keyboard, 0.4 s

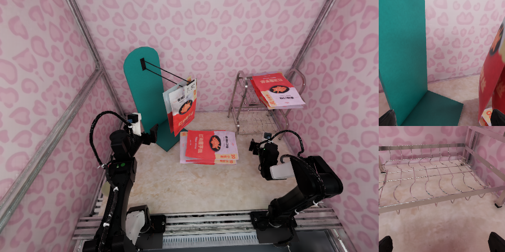R 424 765 543, 24 28 93, 97 -7 -23, 94. L -197 542 484, 27 10 96, 96 -5 -27, 94. Camera 870, 0 75 66, 100 0 0

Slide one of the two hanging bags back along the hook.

L> d27 r81 s9 i4 e12 l1
